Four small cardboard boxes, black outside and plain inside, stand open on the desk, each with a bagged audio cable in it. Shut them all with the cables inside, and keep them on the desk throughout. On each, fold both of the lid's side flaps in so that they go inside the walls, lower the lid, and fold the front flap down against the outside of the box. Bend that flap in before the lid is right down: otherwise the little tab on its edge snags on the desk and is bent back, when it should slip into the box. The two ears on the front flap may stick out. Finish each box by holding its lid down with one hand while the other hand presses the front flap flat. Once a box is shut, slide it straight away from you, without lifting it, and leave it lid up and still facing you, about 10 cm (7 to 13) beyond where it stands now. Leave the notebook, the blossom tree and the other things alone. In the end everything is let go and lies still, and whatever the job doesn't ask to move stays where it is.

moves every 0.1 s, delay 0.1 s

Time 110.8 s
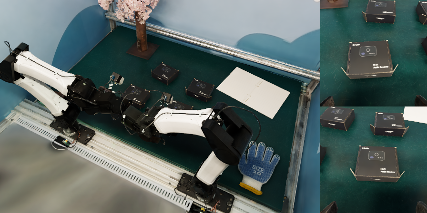C550 R509694398535555576591499458091 L461695423543555571585501447092

hold
hold
hold
hold
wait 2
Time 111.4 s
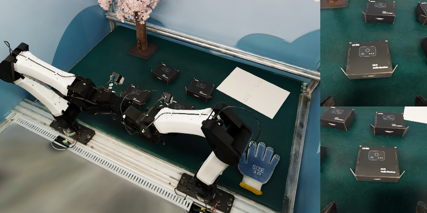C550 R508694398535555576591499458091 L461695423544555571585501447092

hold
hold
hold
hold
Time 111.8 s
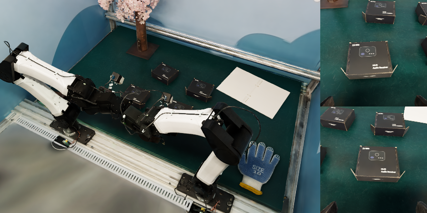C550 R508694398535555576591499458091 L461695423543555571585501447092

done
